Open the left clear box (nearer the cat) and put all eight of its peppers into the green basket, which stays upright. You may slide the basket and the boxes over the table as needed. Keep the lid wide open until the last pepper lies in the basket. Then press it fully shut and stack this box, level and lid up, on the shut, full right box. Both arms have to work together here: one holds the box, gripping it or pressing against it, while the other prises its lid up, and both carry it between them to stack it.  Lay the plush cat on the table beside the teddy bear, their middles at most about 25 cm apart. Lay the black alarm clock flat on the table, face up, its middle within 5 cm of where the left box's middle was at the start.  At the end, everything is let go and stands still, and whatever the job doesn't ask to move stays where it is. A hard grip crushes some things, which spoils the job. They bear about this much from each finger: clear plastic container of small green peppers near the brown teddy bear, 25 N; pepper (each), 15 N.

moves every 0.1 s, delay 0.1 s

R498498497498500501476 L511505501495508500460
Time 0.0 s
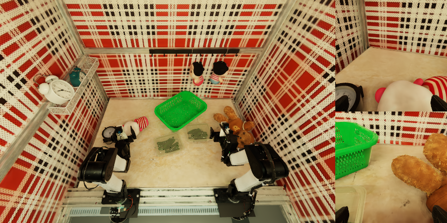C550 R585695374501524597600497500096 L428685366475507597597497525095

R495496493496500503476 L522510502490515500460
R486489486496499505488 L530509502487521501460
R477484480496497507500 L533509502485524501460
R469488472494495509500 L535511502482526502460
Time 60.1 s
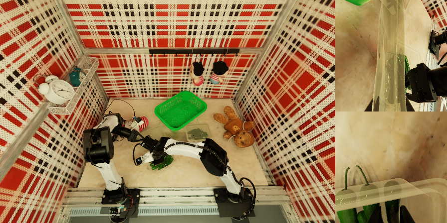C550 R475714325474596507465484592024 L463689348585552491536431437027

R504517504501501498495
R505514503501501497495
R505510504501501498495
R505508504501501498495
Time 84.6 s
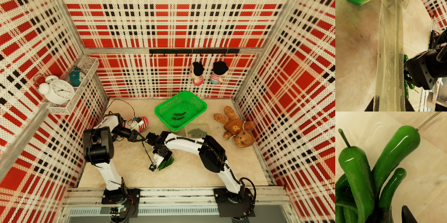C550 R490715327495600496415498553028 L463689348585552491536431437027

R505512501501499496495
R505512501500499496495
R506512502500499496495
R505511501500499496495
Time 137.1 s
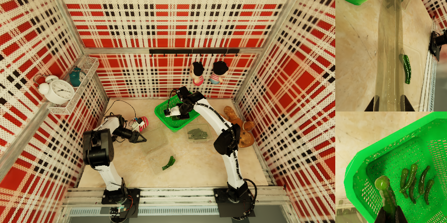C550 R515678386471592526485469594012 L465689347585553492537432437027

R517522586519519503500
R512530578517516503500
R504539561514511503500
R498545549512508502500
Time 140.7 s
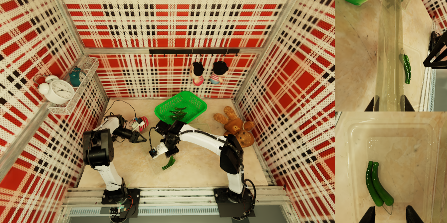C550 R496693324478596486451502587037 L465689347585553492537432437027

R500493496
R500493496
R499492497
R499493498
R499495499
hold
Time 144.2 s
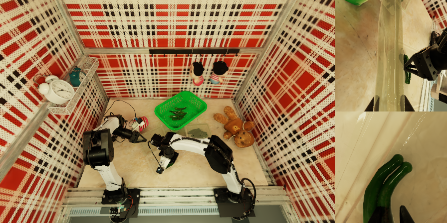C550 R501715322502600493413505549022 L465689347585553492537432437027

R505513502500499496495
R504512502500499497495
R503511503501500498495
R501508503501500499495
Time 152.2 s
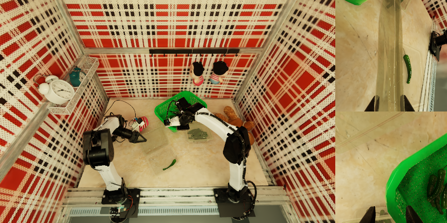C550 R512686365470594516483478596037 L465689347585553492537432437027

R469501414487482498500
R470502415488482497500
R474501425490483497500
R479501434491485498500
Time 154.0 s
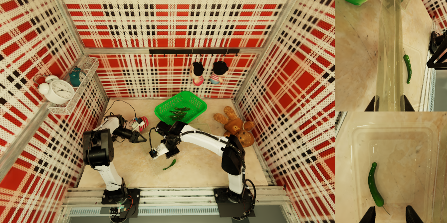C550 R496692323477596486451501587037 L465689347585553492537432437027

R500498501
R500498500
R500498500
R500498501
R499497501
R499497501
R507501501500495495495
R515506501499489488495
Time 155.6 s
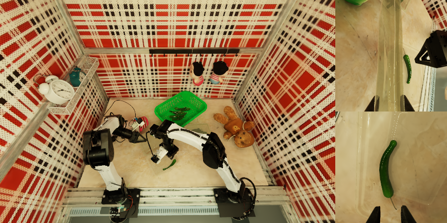C550 R503701324511596476436526573026 L465689347585553492537432437027

R513531494498496492500
R509528496499496494500
R506523498500497496500
R507522498500497496500
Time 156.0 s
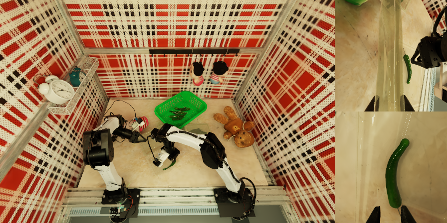C550 R506707321516595473437530571026 L465689347585553492537432437027

R507517499500497496500
R505512500500497496500
R504508501500497497500
R505507501500497496500
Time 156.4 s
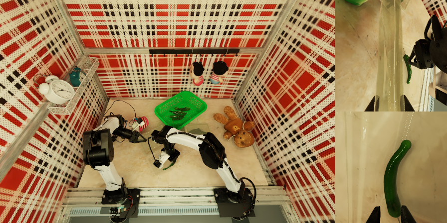C550 R506711321516595473437531571026 L465689347585553492537432437027

R505507500500497496500
R506507500500497496500
R505507500500497496500
R505506499499498496500
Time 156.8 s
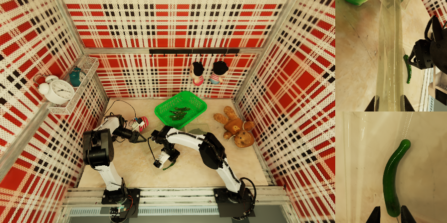C550 R506711321517595475436530570026 L465689347585553492537432437027

R504506499499499497500
R504504499499500497500
R502501499
R502499499
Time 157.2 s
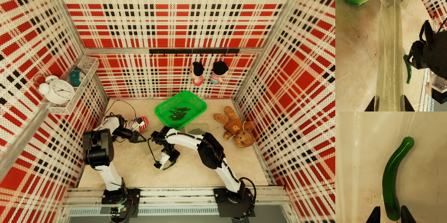C550 R507712321519595475435532569026 L465689347585553492537432437027

hold
hold
hold
hold
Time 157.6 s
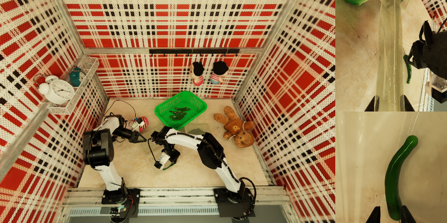C550 R508712321520594474436533569026 L465689347585553492537432437027

hold
R498505501
R497510501
R498514500
R499516500
R499513499500500502495
R499510499500500501495
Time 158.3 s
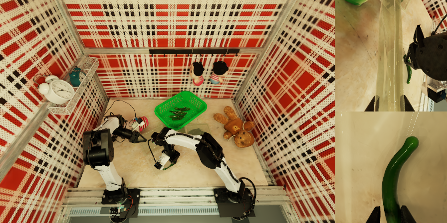C550 R508715321521594474436534569025 L465689347585553492537432437027

R498507500501500502495
R498506501500500502495
R498506501500500501495
R498505500500500501495
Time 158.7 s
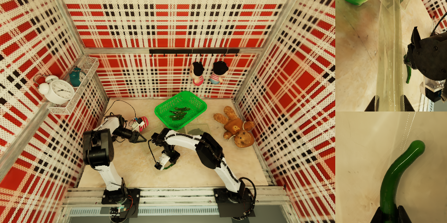C550 R508716321521594474436533569018 L465689347585553492537432437027

R499505500500500501495
R499505501500500501495
R499503500500501501495
R499501500499501501508
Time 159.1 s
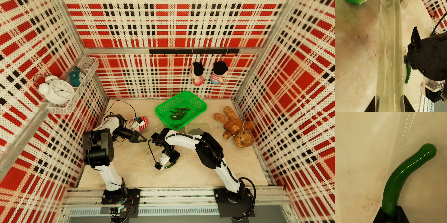C550 R508716321521594474436533569015 L465689347585553492537432437027

R494492500500503503500
R490482501500505506500
R486470503502509512500
R484459504504512517500
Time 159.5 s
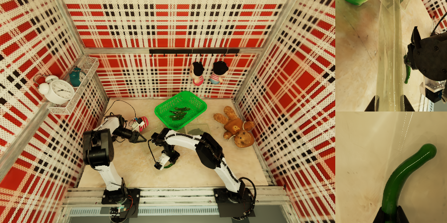C550 R507716321520594474436533570014 L465689347585553492537432437027

R482450506506515522500
R481445507507517526500
R481445508507517526500
R482448509507516525500
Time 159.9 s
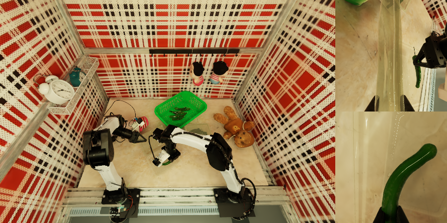C550 R504704321502597478440519578014 L465689347585553492537432437027

R483457508506513521500
R486465506505510518500
R489476506503507513500
R492483505502505510500
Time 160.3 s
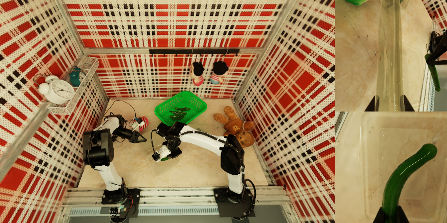C550 R501694322485597484446506584014 L465689347585553492537432437027

R493486505501504508500
R495487505501504507500
R495486505501503507500
R495487505502503507500
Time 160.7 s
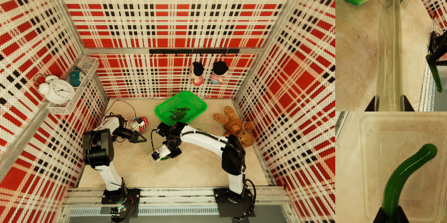C550 R500694322483597484448505585014 L465689347585553492537432437027

R496487504502502507500
R497490503502501505500
R498494501501501503500
hold
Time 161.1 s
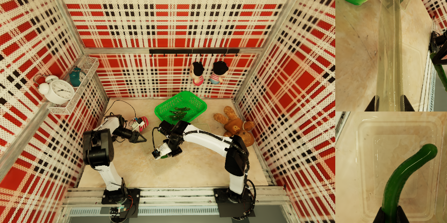C550 R499690323477596486450501586014 L465689347585553492537432437027

R500503500
R500502500
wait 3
R503500507502500499500
R505499514503500499500
R508494532507502500500
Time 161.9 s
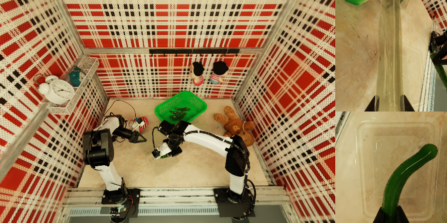C550 R499690323477596486451500587014 L465689347585553492537432437027

R510488548511504501500
R512482567516506502500
R515481579518507502500
R517485585519507501500
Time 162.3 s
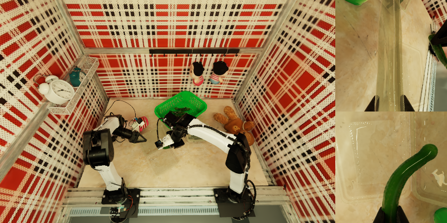C550 R503685338472596497458491590014 L465689347585553492537432437027

R517491589520506500500
R517497590520505498500
R516499590520504497500
R515502591521502497500
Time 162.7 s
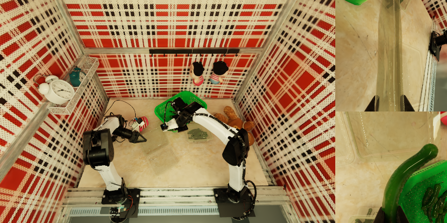C550 R510680364470594517468474591014 L465689347585553492537432437027

R516504592521502496500
R515509592521501496500
R514511594521501496500
R510523582519501496500
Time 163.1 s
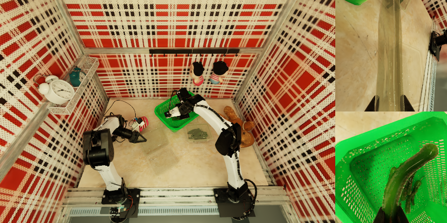C550 R515681392472589535472458586014 L465689347585553492537432437027

R506534571516501497500
R501546551511500497500
R496550542509499497500
R492552532508499498500
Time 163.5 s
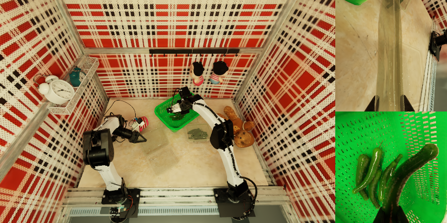C550 R519692410474586545473449582014 L465689347585553492537432437027

R492555525506499498500
R495549519504500498500
R496540517503500497500
R498526513503500498523
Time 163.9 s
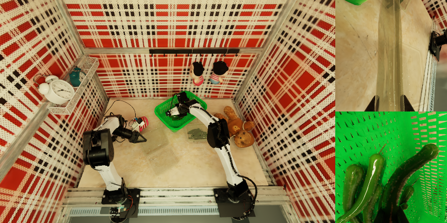C550 R517705415474585546472448580014 L465689347585553492537432437026

R498515510504500498523
R499508509504500498513
R501508507503500498500
R502504503502500497500
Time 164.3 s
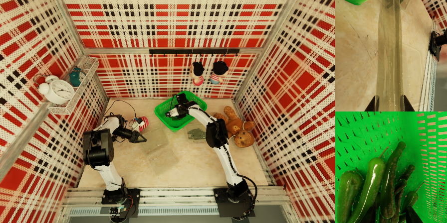C550 R516708416473584547472447580037 L465689347585553492537432437026

R504499501501500497500
R506482497500502497500
R508465493500503498500
R510439487499510502500
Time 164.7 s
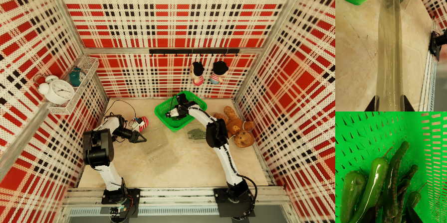C550 R517709415475586545471449581037 L465689347585553492537432437026

R510415483500516507500
R511416472498525512495
R511432462494532514495
R513463453489536515495
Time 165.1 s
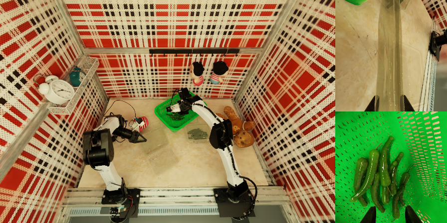C550 R520690409475586545488451586034 L465689347585553492537432437026

R510490450484538516495
R507505450482539516495
R505502454483540517495
R504494457486540518495
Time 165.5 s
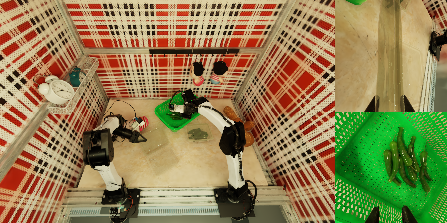C550 R524686392478590538526468591027 L465689347585553492537432437026

R504488457487540518495
R502487458489538518495
R501489459490536518495
R499504468492528514495
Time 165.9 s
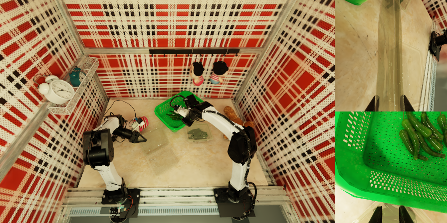C550 R528685377478592532562488577021 L465689347585553492537432437026

R497515479495521511495
R494526493499513508495
R492532501501507505495
R490524506504503504495
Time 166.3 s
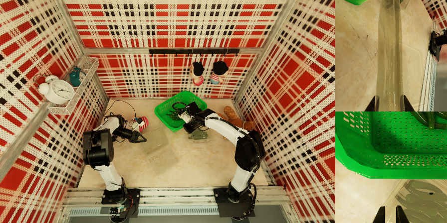C550 R530692367478594527578500563014 L465689347585553492537432437026

R488516510505501503495
R489509510505500502495
R490506508504500501495
R492506506503500500495
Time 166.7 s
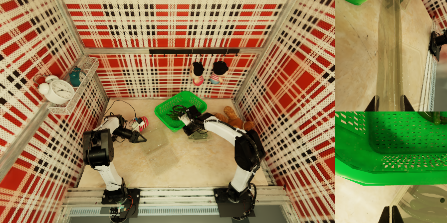C550 R529697368476592529579502561004 L465689347585553492537432437026

R493506504
R494507503
R495507503
R496507503
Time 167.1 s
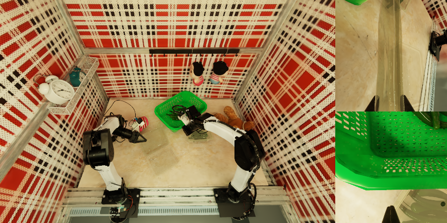C550 R528697369475592530579502561000 L465689347585553492537432437026

R499506503
R501503502
hold
hold
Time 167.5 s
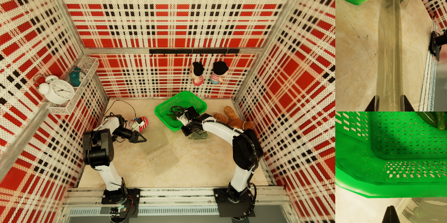C550 R527698369475592530579501562000 L465689347585553492537432437026

hold
hold
hold
R496499502 L499502501500500501513
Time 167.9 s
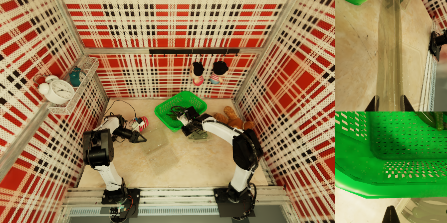C550 R527698369475592531579501561000 L465689347585553492537432437026

R493500505 L498504502499499502513
R487500509 L499501499505498507508
R483497514 L499497496510498511500
R477494519 L502489489520497517500
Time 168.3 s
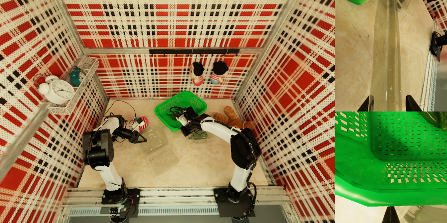C550 R525700370476592530579501562000 L465689346584554494539433437039

R474493521 L505481487528497521500
R473494522 L507480483530495524513
R473495522 L507482484529493525513
R474495522 L510486481524493524523
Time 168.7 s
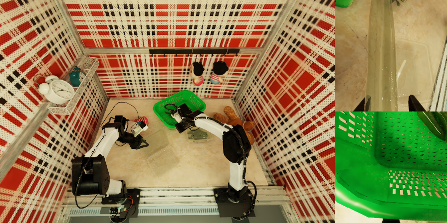C550 R517700376475592530578501562000 L469682337572568509548460422048

R473495522 L513488479521492523517
R476495519 L514494480517492520525
R480495516 L512499483514490518516
R492494507 L509505488511489515516
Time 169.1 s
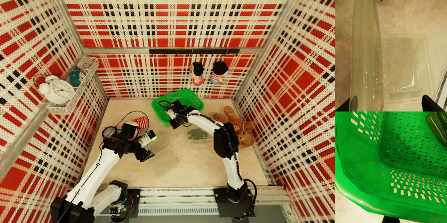C550 R508700383475592531578501562000 L476678323558578523550488414079

R500492501499500500500 L510507490510488514509
R509486492499497500500 L510508490509487512505
R512479488500495500500 L512508490509487511500
R520475475500488500530 L514514487507488511500
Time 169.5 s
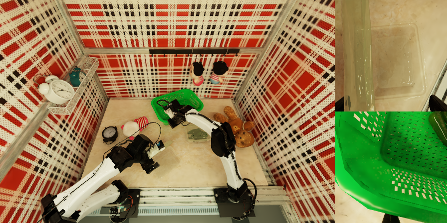C550 R507700384476592530578501562000 L483681313546585527549501413091

R524469465501482501530 L517520484505491511500
R528467454502474501519 L513525484504493512500
R529469451503470502500 L508529486502495512500
R528475449503467502500 L499507491503500507500
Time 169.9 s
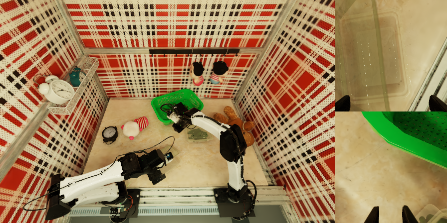C550 R515697371475594523567500574029 L489688303535590526545508411091

R527479448502466502500 L493485493502506501500
R521481450502466502500 L486475507503509496500
R517483451501465501500 L483473517502513493500
R509484452500465501500 L480480525502515494500
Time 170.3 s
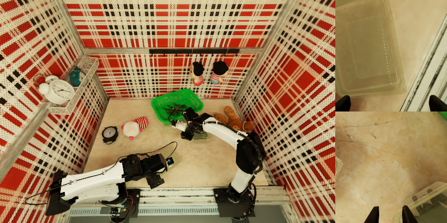C550 R524693354470594515541499591029 L485687300532592522540509409091

R504486452499465500500 L482486524502519495500
R494488453498465500500 L486489520502523495500
R486489453498464500500 L487490520503525494500
R477489455498464500500 L486492522504527494500
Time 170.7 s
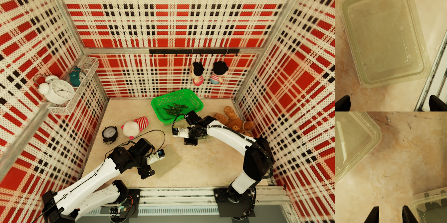C550 R525692343469595505511498599029 L476685308537591517532505405091

R472488458498465500500 L485494523505529494500
R466486464498466501500 L480502525504531496500
R463489467497467500500 L476506526504533496500
R468493471496472499500 L472509528502531496500
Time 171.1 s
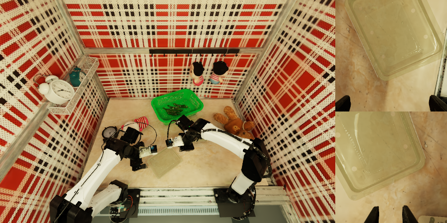C550 R515689331470595496476497597029 L467686316541591508514502401091

R473494473495476499500 L470511529500529495500
R482493479495483499500 L476508524500523495500
R488493484496487500500 L482505518501519495500
R496494488496492500500 L493500509502513496500
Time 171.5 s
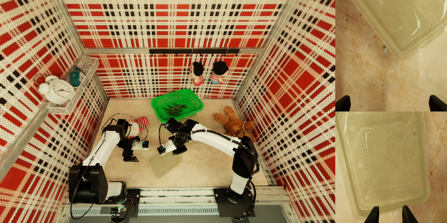C550 R505689326473596490455497589029 L457692326544590493493496400091

R499494490496495500500 L498497504502508497500
R500494492496497500500 L501496501502504497500
R500494493496497501500 L501496501501502498500
R499495493496497501500 L501496502
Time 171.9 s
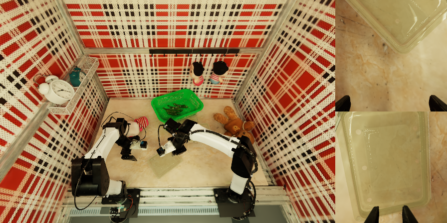C550 R504689325474596489452498588029 L455692327545589491484497401091

R499495493496497501500 L500496502
R499496494496498501500 L500497502
R500497496497499500500
R501499497
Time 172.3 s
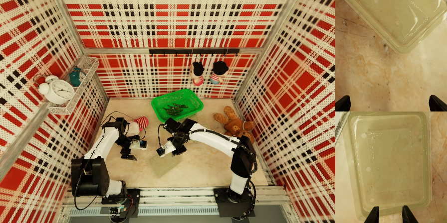C550 R504688324473595486451499587029 L456691327546589491484498401091

hold
hold
hold
hold
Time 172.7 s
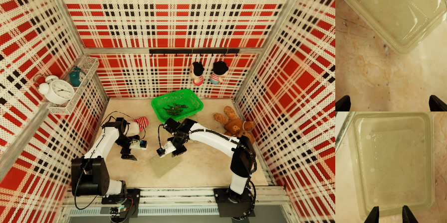C550 R504688323474595484450501587029 L456691327546588491484498401091

hold
R495505499502499500531
R490509496503497499531
R482520489503494498516
R478530483503492498500
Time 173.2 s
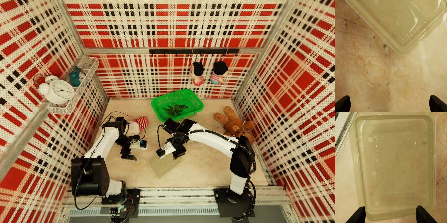C550 R503689321475595483448501585059 L456691327546588491484498401091

R484533490503495498500
R493532497503498498500
R501529504503501498500
R504528505503502498500
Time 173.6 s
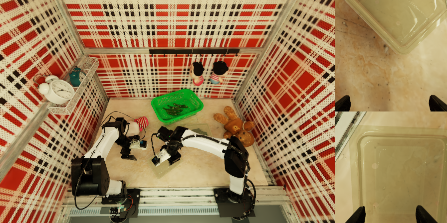C550 R498697316477595481442502581059 L456691327546588491484498401091

R504522505503502498500
R504516504502502498500
R507510502501501496500 L500500501499498500500
R509505500500501495500 L500500502499496500500
